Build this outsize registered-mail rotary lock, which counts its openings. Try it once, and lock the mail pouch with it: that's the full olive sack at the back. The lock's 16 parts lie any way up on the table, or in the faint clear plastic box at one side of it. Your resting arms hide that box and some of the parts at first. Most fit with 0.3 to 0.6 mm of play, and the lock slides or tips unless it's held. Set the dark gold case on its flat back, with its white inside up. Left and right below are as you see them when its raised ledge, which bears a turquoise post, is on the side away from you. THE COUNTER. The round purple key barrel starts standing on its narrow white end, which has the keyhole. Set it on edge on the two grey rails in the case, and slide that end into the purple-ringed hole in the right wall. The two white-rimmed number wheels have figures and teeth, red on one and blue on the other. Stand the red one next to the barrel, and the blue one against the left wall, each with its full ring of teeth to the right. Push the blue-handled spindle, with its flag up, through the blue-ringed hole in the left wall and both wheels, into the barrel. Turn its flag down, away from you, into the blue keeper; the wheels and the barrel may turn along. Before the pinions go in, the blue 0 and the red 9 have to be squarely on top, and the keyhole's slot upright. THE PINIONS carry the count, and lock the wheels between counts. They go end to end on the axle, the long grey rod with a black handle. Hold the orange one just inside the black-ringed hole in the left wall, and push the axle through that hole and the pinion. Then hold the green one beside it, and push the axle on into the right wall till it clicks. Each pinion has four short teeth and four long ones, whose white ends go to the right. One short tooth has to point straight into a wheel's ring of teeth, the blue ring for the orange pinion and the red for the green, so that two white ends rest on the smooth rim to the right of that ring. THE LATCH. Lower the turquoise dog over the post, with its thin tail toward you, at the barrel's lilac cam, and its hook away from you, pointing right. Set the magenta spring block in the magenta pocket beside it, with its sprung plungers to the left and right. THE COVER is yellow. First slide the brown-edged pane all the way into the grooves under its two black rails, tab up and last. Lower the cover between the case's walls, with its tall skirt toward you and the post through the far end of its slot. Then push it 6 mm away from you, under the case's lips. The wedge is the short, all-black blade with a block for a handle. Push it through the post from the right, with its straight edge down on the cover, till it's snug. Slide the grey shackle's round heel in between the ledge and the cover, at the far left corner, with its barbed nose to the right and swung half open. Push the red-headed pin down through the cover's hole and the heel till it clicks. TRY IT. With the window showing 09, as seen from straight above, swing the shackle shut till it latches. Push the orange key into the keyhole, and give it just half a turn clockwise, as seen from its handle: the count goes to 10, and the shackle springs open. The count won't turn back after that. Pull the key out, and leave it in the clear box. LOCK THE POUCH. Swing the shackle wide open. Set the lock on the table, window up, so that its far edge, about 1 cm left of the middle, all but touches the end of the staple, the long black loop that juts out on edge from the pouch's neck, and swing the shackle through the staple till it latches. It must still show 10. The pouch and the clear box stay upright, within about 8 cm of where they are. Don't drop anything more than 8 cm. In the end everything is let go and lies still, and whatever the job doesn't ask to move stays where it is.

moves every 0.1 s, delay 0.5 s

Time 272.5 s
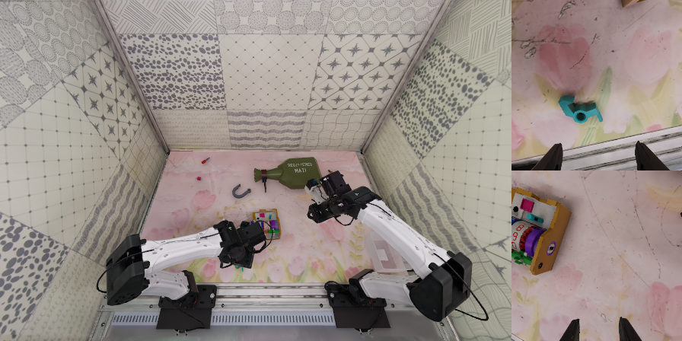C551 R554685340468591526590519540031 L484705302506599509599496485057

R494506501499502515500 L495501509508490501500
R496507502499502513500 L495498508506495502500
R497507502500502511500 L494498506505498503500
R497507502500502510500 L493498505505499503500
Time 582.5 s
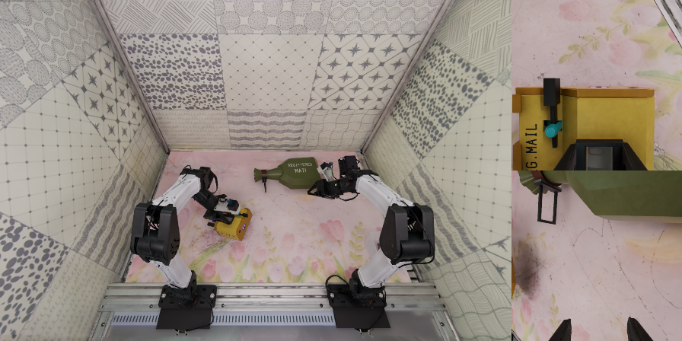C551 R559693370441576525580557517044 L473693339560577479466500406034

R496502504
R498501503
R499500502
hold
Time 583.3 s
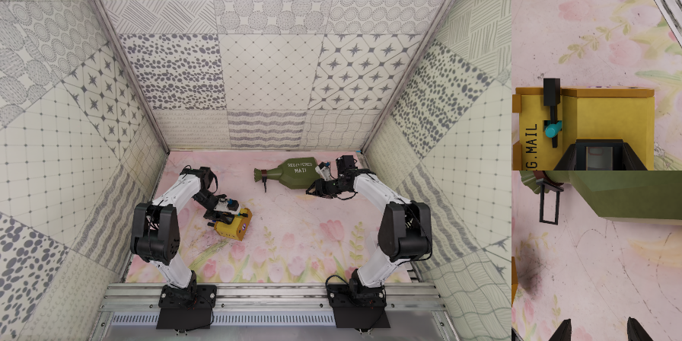C551 R558693371440576524580558517044 L473693339560577479466500406034

L526503514499496509490
L527503516500495509490
L531502524501493510490
L530502532503489511490
L523502532504490511490
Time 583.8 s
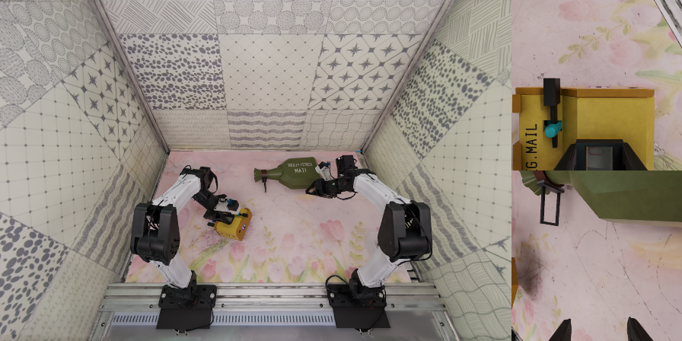C551 R558693371440576525580558517044 L473693339559578479467500406034

L526504536506488511490
L530503536507487511490
L525502533507489510490
L529501536509488509490
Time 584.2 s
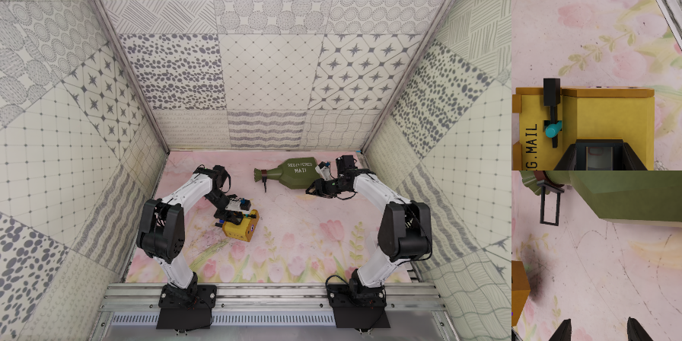C551 R558693371440576525580558517044 L484694340553581475469492405034

L531500540511486508490
L525500539511487508490
L529499541513486506490
L528498542514486505490
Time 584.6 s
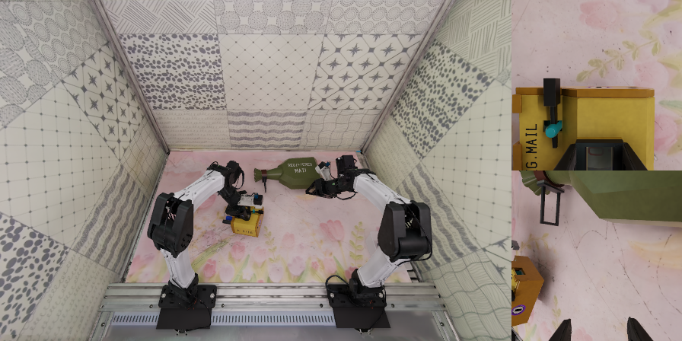C551 R558693371440576525580558517044 L493697345547586478477488403034

L527497543514486505490
L521495538514489504490
L519493539515489503490
L516491538516490502490
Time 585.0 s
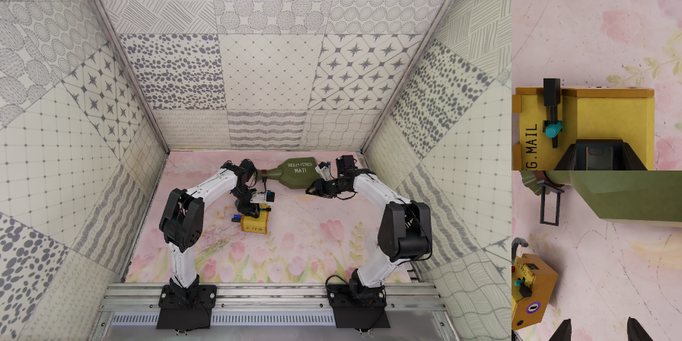C551 R558693371440576525580558517044 L501699349543588482486486402034

L516491538516490502490
L517491538516491501490
L516491537516492501490
L516490537516493500490
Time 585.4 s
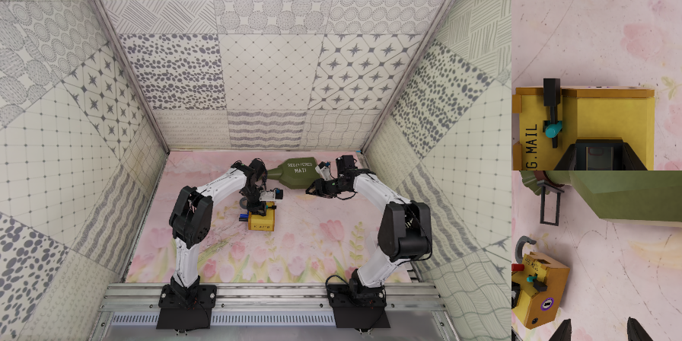C551 R558693371440576525580558517044 L508701352540590485495486401034

L515489537517493500490
L515489538517493500490
L514489537517493501490
L512489536517494500490
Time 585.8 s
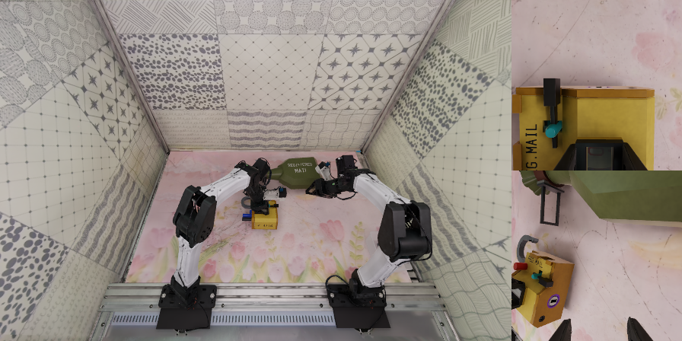C551 R558693371440576525580558517044 L510702354539591487501485401034

L509489534517495500490
L507489533517496500490
L507489533517496500490
L507489533517496500490
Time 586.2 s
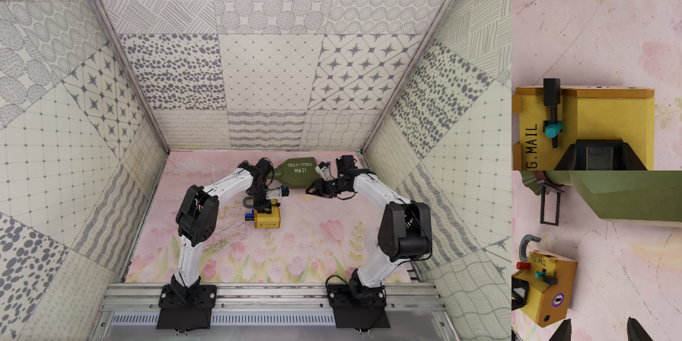C551 R558693371440576525580558517044 L513702355539591488504486401034

L507489532516497500490
L506490528514498500490
L505492522511498500490
L503497515508499500490
